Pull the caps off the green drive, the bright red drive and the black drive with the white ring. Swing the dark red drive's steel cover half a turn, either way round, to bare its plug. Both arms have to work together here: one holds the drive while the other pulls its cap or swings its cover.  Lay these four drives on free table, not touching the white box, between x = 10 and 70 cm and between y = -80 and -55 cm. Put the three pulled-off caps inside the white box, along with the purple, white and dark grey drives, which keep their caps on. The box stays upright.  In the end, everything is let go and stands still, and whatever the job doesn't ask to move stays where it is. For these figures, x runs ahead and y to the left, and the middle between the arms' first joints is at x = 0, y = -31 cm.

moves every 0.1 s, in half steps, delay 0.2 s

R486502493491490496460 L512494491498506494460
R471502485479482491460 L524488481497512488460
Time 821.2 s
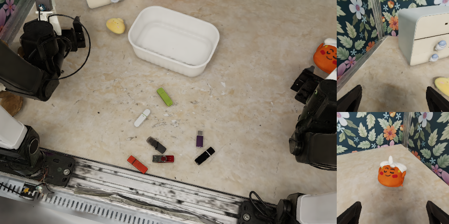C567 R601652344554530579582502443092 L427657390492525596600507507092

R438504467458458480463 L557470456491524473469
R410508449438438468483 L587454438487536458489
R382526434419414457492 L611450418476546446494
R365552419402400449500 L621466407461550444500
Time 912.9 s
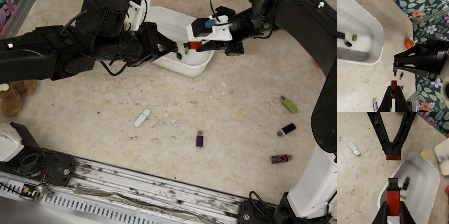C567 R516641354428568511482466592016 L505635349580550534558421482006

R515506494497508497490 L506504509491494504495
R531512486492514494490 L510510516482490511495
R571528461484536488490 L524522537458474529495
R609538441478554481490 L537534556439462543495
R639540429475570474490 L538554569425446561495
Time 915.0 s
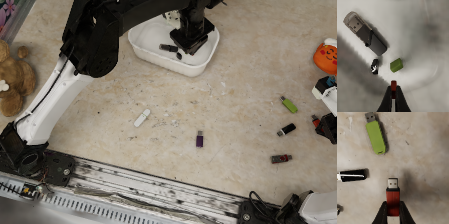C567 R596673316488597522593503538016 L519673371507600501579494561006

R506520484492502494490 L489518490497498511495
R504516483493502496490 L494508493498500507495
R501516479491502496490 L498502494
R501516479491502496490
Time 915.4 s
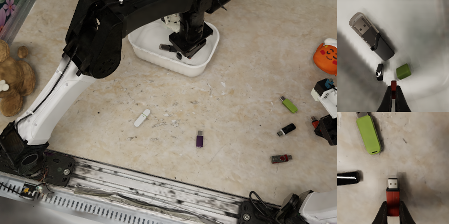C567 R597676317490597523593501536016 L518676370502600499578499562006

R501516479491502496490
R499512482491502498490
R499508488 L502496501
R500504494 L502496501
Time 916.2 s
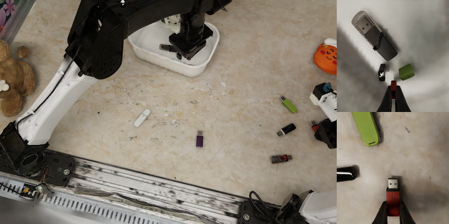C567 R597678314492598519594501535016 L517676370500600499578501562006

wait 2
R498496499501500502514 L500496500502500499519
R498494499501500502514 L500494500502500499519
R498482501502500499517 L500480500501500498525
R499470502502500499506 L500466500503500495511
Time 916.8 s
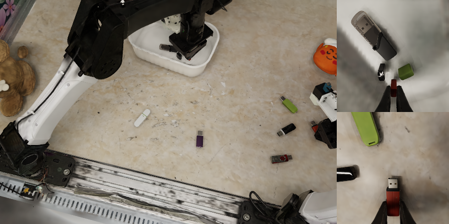C567 R597678314492598519594501535016 L517676370501600499578500562009

R501428504 L497432497508502490506
R504388509 L495396495511504487500
R507364513507498496500 L484362479514516482500
R503368505 L479346468518530481500
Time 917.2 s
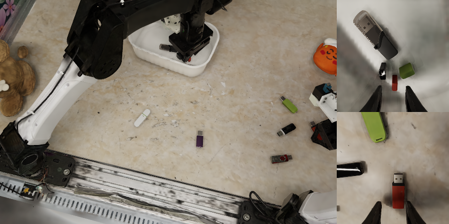C567 R596675313490598517594503535034 L517674369501600499578500562034

R494404491 L453380431515556488500
R488436485495498505500 L442420410515578494500
R488462487 L426480391511596501500
R492472494 L431516392509606504500
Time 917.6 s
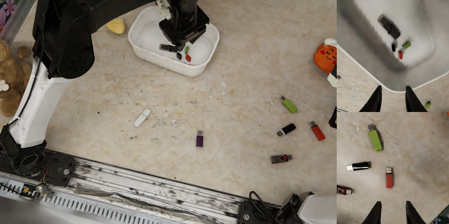C567 R598657316493598520594499535034 L511655362508600504587491549034

R498476501 L434544395507612504500
R502476506507498496500 L437556399507614502500
R504476509509498496500 L442558403506612500500
R507476511509498496500 L445556409506608498500
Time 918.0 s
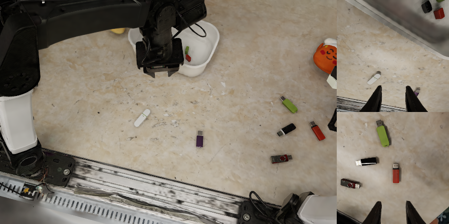C567 R596656313490598516594504534034 L495659341501600499600499501034

R505480511507498496500 L464544431505590495500
R504486507505498497500 L475540451504572493500
R499496504 L495532481506544490500
L503530497506526490500
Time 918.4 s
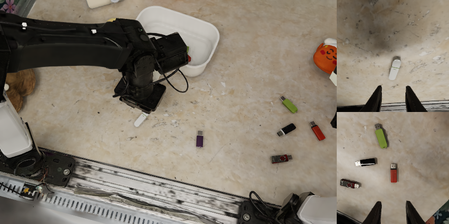C567 R597653314492598519594501535034 L483669324496600497588502453034

L510516506505512488500
L510508508506506490500
L505504505504504493500
L503502503503504495500
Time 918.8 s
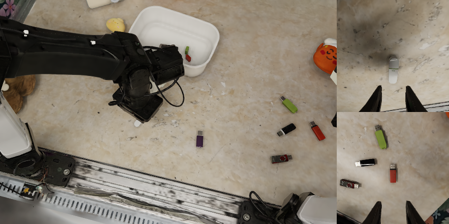C567 R597653314492598519594500535034 L482673322497600498581501441034

hold
hold
hold
hold
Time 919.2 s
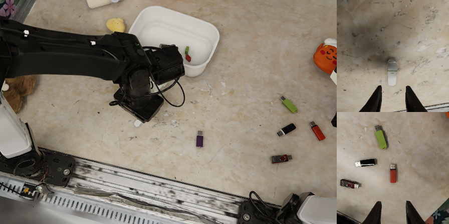C567 R597653314492598519594500535034 L483673323498600499580501440034

L501496502
L503496503
L501498502
hold
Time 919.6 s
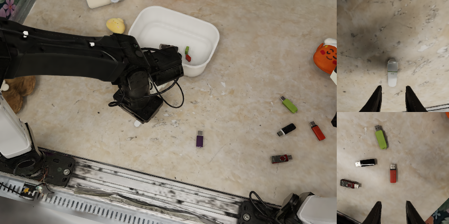C567 R597653314492598519594500535034 L482673323499600499580500439034

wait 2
L499510502
L499520504
L498532507
L498540509500498500500
L498544507
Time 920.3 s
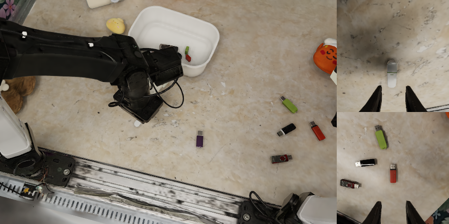C567 R597653314492598519594500535034 L483674323500600500579500439034

L498546507497498505500
L494540502498498507500
L489536499496498507500
L487530497496498509500
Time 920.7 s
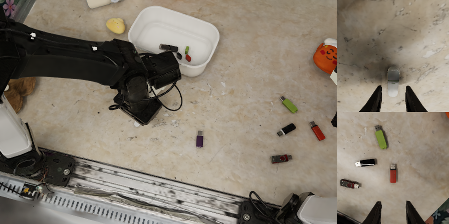C567 R597653314492598519594500535034 L482679323501600500579499439034

L484526496494498510500
L489522499496498507485
L489518499496498507485
L491518498495498505492
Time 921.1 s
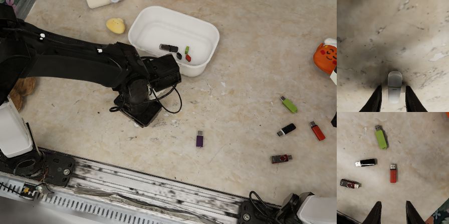C567 R597653314492598519594501535034 L481681323499600500579501439031

L493518496495498505500
L493518496495498505500
L493518496495498505500
L493516496495498505480
L493512496495498505480
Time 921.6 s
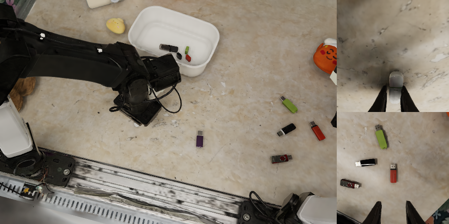C567 R597653314492598519594501535034 L481681323499600500580501439020

L501490498498500501486
L510468497499502498486
L515442517501512496486
L522416536502524493490
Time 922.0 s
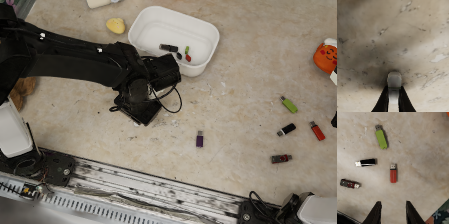C567 R597653314492598519594501535034 L481681323499600500580501439014

L531392571506546490490
L532380591508562490490
L529380604510580491490
L525386605509590496490
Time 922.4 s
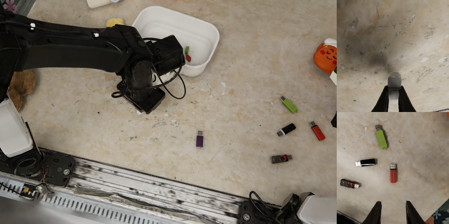C567 R597653314492598519594501535034 L485671331502600502572500431014

L521404606509598504490
L523418606510604508490
L523448604507604513490
L522472602504604515490
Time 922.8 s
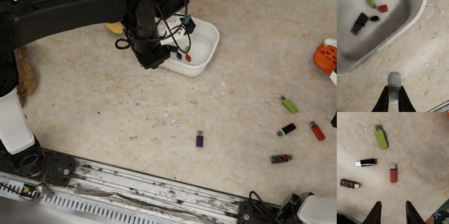C567 R597653314492598519594501535034 L491654350509599509547503412014

L517530582493590522490
L512574563484578525490
L504604530478558526490
L501610512475540523490
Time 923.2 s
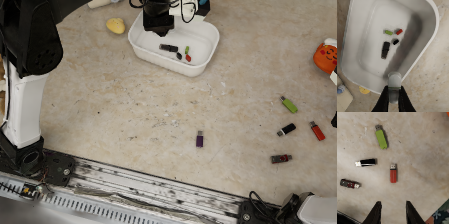C567 R597653314492598519594501535034 L496651372507599509498509400014

L498596501478524518490
L502580501483514513490
L502556501487508507490
L502540499491504504490
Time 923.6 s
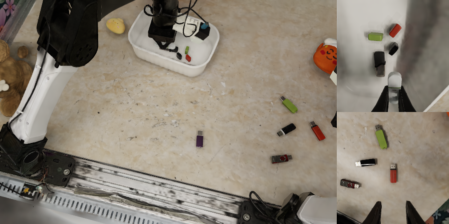C567 R597653314492598519594501535034 L496670376494600497478495402014

L502516499494502502490
hold
L504496501
L504496501
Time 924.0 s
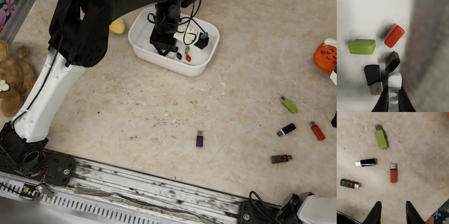C567 R597653314492598519594501535034 L496678376490599493476490403014

L502496499
hold
L498500494
L500502494
